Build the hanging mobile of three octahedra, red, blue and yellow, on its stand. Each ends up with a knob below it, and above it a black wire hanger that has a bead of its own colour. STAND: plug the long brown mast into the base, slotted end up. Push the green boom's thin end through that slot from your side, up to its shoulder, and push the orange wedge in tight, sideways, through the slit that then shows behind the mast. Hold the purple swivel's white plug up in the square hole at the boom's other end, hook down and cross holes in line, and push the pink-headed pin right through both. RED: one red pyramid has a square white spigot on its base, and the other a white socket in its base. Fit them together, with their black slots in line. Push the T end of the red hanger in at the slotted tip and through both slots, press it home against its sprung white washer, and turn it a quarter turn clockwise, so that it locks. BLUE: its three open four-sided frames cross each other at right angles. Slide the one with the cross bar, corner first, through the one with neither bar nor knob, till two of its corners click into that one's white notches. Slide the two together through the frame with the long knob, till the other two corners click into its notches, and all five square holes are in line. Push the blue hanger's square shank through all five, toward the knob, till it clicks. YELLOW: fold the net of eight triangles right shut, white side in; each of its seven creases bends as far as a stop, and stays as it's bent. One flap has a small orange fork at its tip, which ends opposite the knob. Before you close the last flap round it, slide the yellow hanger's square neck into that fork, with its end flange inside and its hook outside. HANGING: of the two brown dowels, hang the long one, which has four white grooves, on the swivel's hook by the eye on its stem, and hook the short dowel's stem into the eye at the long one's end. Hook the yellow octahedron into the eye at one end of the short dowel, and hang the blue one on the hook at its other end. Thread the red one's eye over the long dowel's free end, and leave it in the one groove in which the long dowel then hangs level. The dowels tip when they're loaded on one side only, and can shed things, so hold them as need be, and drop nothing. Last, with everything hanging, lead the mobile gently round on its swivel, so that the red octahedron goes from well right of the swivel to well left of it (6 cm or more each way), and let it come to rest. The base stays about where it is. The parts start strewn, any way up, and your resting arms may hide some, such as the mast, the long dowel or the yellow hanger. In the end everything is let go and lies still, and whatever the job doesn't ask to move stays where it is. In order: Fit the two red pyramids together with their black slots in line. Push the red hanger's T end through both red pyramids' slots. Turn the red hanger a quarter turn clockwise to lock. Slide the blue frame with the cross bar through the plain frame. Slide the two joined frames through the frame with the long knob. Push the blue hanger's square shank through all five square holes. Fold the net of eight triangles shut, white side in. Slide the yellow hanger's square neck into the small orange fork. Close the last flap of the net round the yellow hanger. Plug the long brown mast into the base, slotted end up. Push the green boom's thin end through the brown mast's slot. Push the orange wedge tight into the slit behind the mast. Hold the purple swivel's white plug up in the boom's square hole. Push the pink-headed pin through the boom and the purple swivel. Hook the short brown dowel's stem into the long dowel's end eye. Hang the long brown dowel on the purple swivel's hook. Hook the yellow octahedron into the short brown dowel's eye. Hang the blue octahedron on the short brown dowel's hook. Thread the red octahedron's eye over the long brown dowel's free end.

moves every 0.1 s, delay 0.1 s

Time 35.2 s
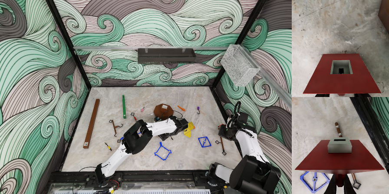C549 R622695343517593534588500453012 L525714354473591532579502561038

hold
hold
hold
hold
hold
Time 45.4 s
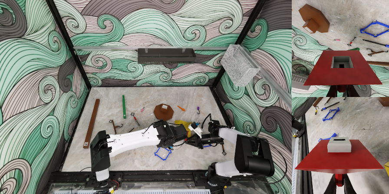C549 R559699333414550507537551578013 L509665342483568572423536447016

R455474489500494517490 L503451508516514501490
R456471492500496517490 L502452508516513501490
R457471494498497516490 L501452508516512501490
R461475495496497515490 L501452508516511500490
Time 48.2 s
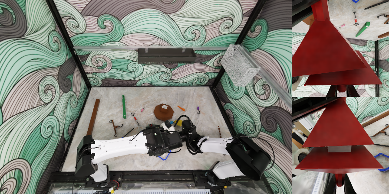C549 R512677325402513486494549587012 L505655339491552585402508484016

L507495503502500494490
R501502500 L505497502501500496490
R501503500 L502499501
R501504499
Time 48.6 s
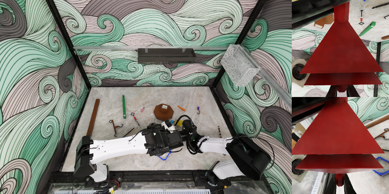C549 R512675326402512487494547588012 L508653340494551586402514485016

R501505499
R501505499
R501505499 L498500500
R501505499 L498500500
R501505499
R501504499 L498500500
R501504499 L498500500
R501504499 L498499500
R501504499 L499501499
R501503499 L500503499501501500490
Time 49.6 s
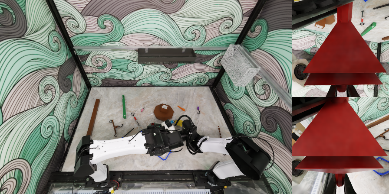C549 R512676326402512487494547588012 L508653340495551586402515485016

R501503499 L500504498
R501502499 L500505498502502501490
L501503499
L501503500
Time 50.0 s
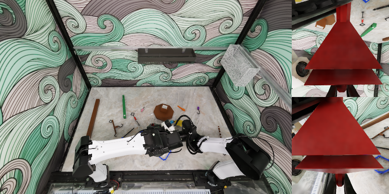C549 R512676326402513487495549587012 L508653339496551586402516486016

L501502500
L501502500
L500502500
hold
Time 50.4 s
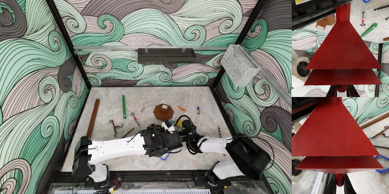C549 R512677326402513487495549587012 L508654339497551586402516487016

R500498500
R499497500
R499497500
R499497501
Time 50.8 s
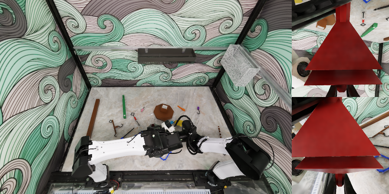C549 R512677326402513487495549587012 L508654339497550586402515487016

R499497501
R499497501
R499497501
R500498500
R500498500
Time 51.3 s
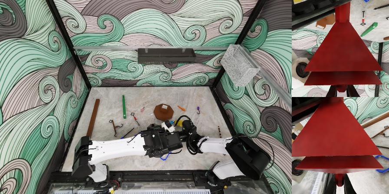C549 R512677326402513487495549587012 L508654339496550587402515487016

hold
L499501503499500500490
L498501505498499499490
L498501505
L499502504
L500502502
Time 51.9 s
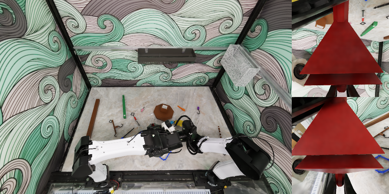C549 R512677326402513487495548587012 L508654340496549587402514487016

L500501501498500497490
L500501501498500497490
L500501501498500498490
hold
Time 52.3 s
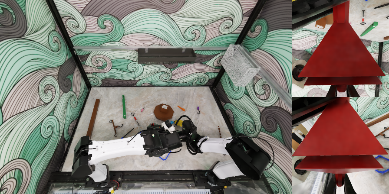C549 R512677326402512487495548587012 L508654340496550587402515487016

hold
hold
hold
hold
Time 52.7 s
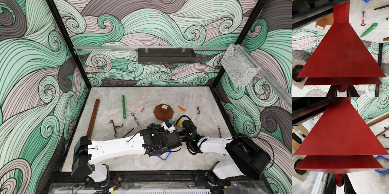C549 R512677326402512487494548587013 L508655340496551586402516487016

hold
L501500499
L502501497502501501490
L502502496
L503503496
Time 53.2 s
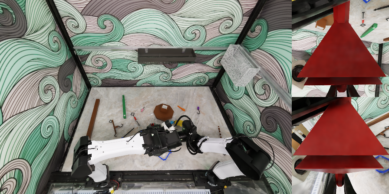C549 R512677326402513487494549587013 L508655340497551586402516487016

L502503497
L501502497
L501502498
L500502499
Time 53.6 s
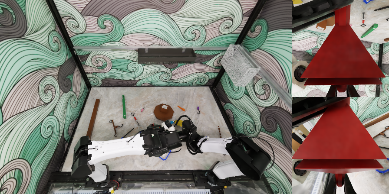C549 R512677326402513486494549587013 L508655340497551586402516488016

L500502499
hold
hold
hold
hold
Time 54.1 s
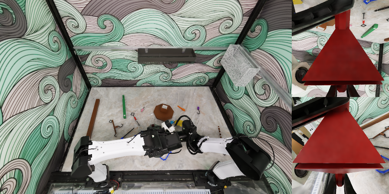C549 R512676326402513486494549587013 L508655339497550586402516488016

hold
hold
L499502499500501501490
L498504497
L498504497
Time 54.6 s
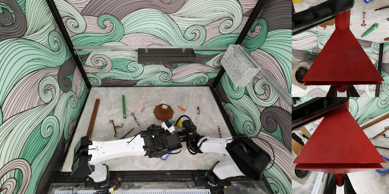C549 R512676326402513487494549587013 L508655339497549587402516488016

L498503497
L498503498
L498503498497501501490
L498503498497501501490
L498503497497501501490
L498503497497501501490
L498503498497501501490
L498503498497501501490
L498502498
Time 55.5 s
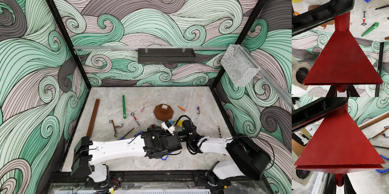C549 R512677326402513487495549587013 L508656339497548588402516488016

L498502498
L499502498
L499502499
hold
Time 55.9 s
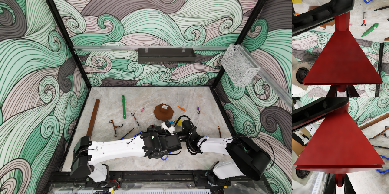C549 R512677325402513486494549587013 L508656339497549587402516488016

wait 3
L501503498
L502504497499501502490
L501504498
L501504498
L501504498
L501504498
L501504498
L501504498
L501503498
L501503498
L501503498
L501503498
L501503499
L501503499
L500502499
L500502499
L500502500
hold
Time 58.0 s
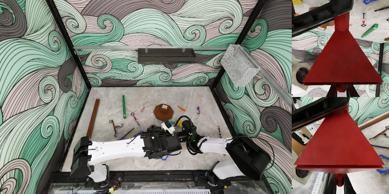C549 R512677325402513486494548587012 L508656338498549587402515489016

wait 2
R499499502 L500501500500501500517
R499499502 L500501500500501500517
R499499502 L500501500500500500514
R499499502 L502497502501499496500
R499498502 L503497502501499495500
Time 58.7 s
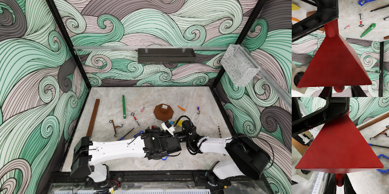C549 R512677325402513486494549587012 L507657338497551586401510490031

R499498502 L503497502501499495500
R499498502 L503497502501499495500
R499498502 L503497502501499496500
R499498501 L502492496501498496500
R499498501 L501488490501498497500
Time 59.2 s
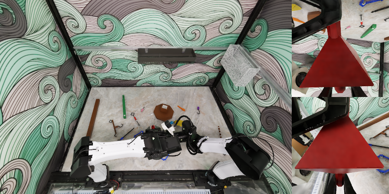C549 R512677325402513486494549587012 L508658338497551586401511490031

L501484484501498497500
L501483482
R501504500 L498485488502498500500
R501505499497501498490 L496487494503498500500
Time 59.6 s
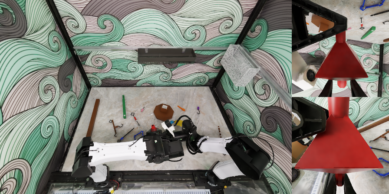C549 R511675326402511486493546588012 L509656332499553585401513490031

R501505498497500498490 L496488500504498499500
R501505496497499498490 L498487503505498498500
R501506496497499498490 L500485505504495493500
R501506496497499498490 L500484505503493489500
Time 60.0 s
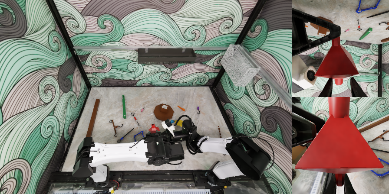C549 R511675326401511488495546588012 L508656330497554584401511490031

R501506496497499498490 L502481505503490482500
R501505496498499498490 L503478506503488477500
R501504496 L502473508505486473500
R501503497 L501469510507484472500
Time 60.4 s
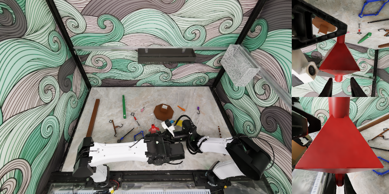C549 R512676326402512488495548588012 L509655330498557582404522483031

R501503498 L499465512509483470500
R501503498 L497463513509483470500
R501502498 L496462513510483470500
R501502498 L494460514510482469500
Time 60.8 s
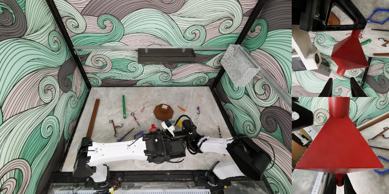C549 R512676326402513488495548587012 L510652331500557582414542471031

R501502498 L493457514511482468500
R500502499 L491456514512482467500
L490454514512482467500
L489453514513482467500
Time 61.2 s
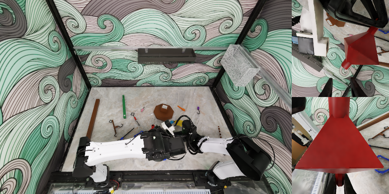C549 R512676326402513487495548587012 L510648332501556583431561460031

L489452515513481467500
L488453514513481467500
L487453514512481467500
L486454514512481466500
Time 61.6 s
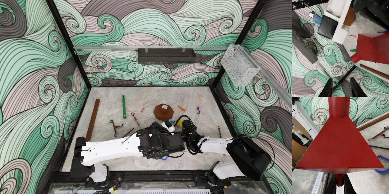C549 R512676326402513487495548587012 L509642333503553585454576454031

L485453514513482466500
L484453513513482466500
L485452513513482466500
L485451513513481465500
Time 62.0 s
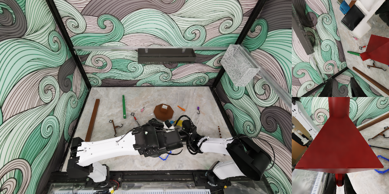C549 R512676326402513487495548587012 L507637334504551586480585451031

L484452513513481465500
L482453512512481465500
L481454512512482466500
L480453512512482466500
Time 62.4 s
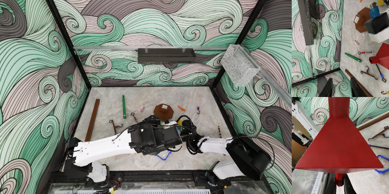C549 R512677326402513487495549587012 L506632336505548588509587452031

L481459514511481467500
L483464516509480468500
L487481523504478471500
L492495529499478474500
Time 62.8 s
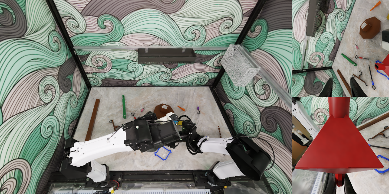C549 R512677326402513487495549587012 L504627338504546589536582456031

L497511533495478478500
L502520532492479480500
L503510523496485483500
L501508523496484482500
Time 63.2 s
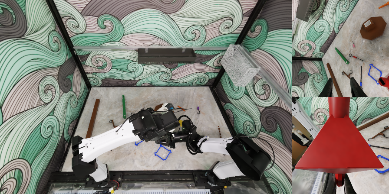C549 R512677326402513487495548587012 L503635347493555583556571457031

L499509525495483481500
L497515531494479480500
L497521533493478481500
L498522531493478481500
